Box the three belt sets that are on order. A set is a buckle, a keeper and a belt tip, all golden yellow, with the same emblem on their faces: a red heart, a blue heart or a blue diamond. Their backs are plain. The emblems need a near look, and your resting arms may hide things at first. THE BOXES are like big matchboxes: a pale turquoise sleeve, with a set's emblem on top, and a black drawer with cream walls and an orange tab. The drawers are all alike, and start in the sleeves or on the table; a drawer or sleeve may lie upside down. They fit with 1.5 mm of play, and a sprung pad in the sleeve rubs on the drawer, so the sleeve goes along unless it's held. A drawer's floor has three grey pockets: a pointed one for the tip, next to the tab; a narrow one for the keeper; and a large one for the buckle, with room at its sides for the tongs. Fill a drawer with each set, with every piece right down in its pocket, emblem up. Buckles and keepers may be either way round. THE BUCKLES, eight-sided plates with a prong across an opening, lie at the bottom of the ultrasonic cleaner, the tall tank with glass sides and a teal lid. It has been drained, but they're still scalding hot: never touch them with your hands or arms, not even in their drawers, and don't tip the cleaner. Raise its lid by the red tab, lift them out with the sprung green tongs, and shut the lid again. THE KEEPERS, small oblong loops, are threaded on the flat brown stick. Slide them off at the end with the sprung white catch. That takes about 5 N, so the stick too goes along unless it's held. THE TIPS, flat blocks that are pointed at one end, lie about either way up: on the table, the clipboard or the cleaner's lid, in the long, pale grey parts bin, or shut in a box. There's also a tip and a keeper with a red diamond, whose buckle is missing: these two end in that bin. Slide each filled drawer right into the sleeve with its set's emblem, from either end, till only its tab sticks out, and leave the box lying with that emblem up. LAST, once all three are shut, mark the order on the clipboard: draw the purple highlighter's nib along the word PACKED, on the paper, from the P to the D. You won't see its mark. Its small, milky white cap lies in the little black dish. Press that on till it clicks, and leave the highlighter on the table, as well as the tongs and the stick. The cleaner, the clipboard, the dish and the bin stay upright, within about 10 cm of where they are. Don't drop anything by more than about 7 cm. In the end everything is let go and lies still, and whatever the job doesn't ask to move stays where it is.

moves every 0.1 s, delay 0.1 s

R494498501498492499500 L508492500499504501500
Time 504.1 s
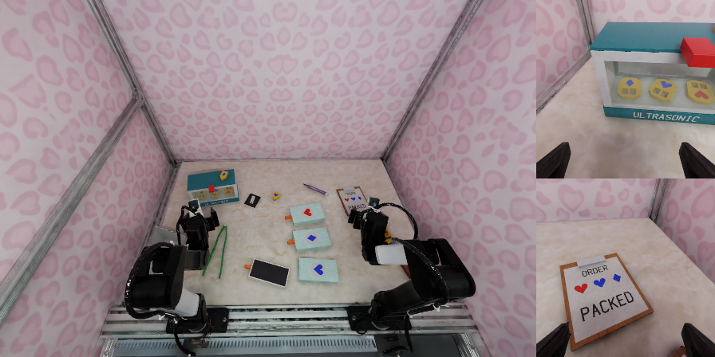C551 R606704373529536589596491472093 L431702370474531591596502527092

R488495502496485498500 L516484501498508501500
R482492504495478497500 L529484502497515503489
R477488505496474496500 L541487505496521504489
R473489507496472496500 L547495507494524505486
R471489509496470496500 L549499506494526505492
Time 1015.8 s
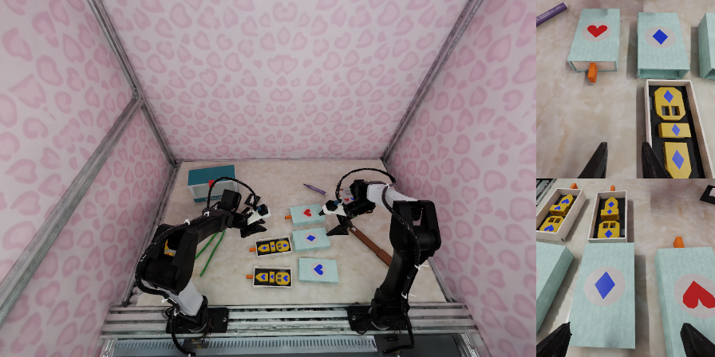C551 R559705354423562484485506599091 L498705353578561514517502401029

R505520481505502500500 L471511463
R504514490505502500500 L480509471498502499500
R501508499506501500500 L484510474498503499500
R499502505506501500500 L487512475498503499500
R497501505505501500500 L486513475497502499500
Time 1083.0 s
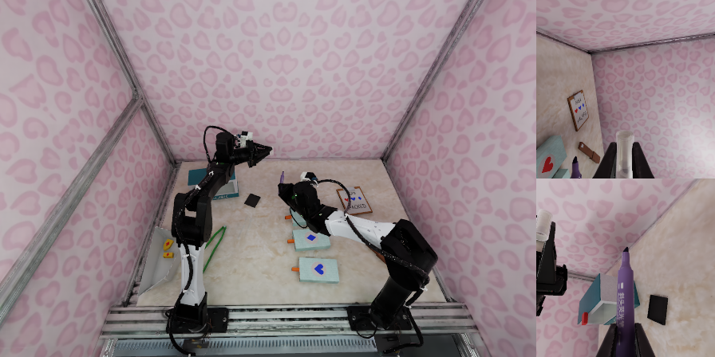C551 R515675384456535583554584494014 L507655413593506535511401489014

R471444493513489515490 L505510492
R472445492513489514490 L504509490
R472446492513488514490 L504506491
R472447491512488514490 L504499492502502499490
R472447491512488513490 L504494493504502499490
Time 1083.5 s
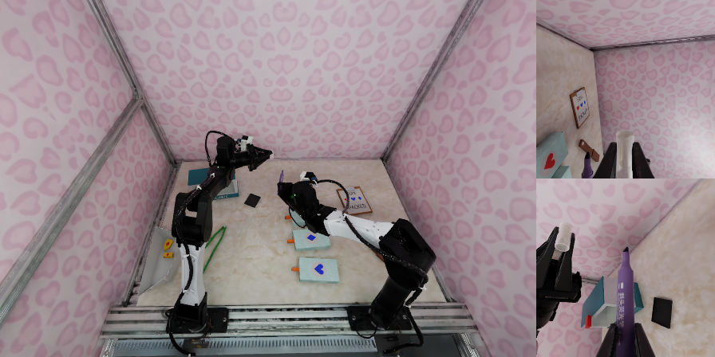C551 R514674384456533584553585495014 L507660412594507535510401492014

R475451491511488512490 L504493494504502499490
R481460492510490510490 L504494494503502500490
R488471493507492508490 L503495495503502500490
R492478494505494505490 L503496495503502500490
R496483495504496504490 L502498496
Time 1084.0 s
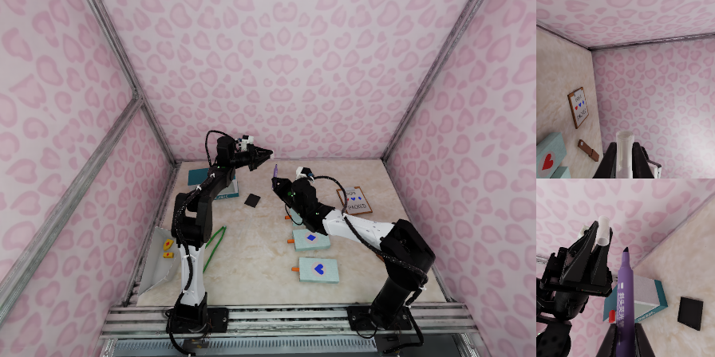C551 R508665383448522582545589504014 L508658411594506534509401490014

R498488497503497502490 L501500498
R500494499
hold
R501504501
R502505501
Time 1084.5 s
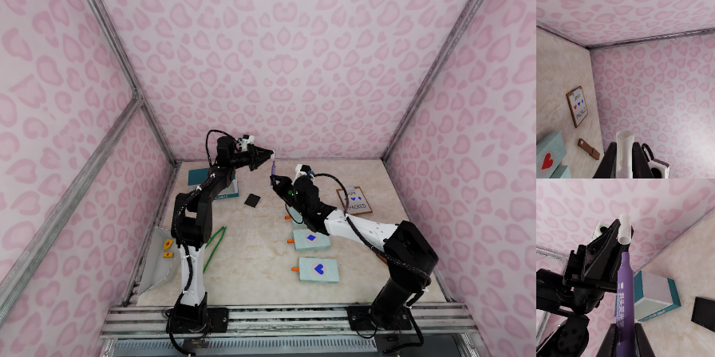C551 R507660382444517581542590509014 L508658410594505533509401488014

R502505501
R502504501
R502504501
R502504501
R502504501
R501504501
R501504501
R501504500 L501501499
R501504500 L503501497
R500504500 L504500495
R500504500 L505499494
R500504500 L503495496
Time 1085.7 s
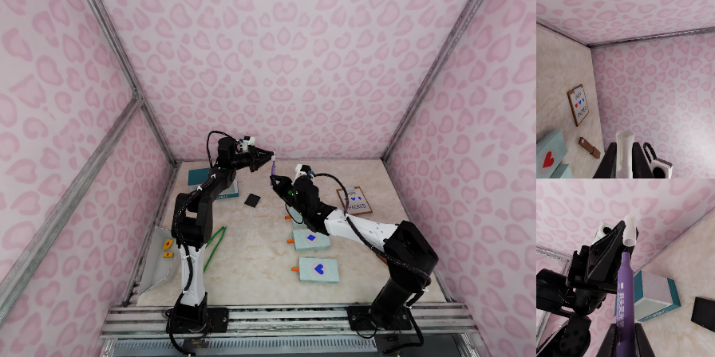C551 R507660382444517581542590510014 L509659409595506532510401490014

R500504500 L501493498
R500503500 L500494499
R500503500 L499496500
R500503500 L499497501
R500503500 L499497501
